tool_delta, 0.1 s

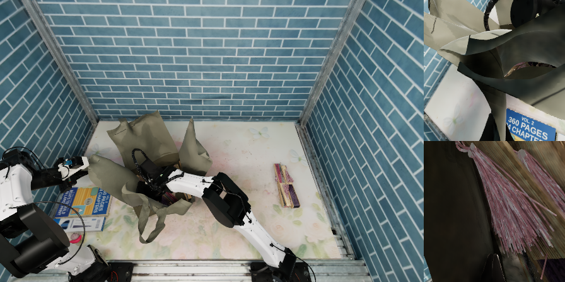R -285 853 395, -63 77 -5, 77 64 8, 0. L -422 662 412, 60 57 56, 42 38 -83, 5. Camera 880, 1 77 64, 100 -1 0

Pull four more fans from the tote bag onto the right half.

R495516506495498502500 L500499499501500500498
